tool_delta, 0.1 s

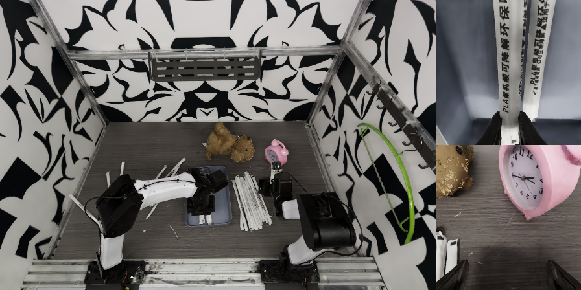R 234 863 496, 3 59 81, 100 -3 -1, 84. L -71 858 346, -3 100 -1, 100 3 6, 15. Camera 894, -1 78 63, 100 1 0

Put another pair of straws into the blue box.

R500500500 L501506507498500498499
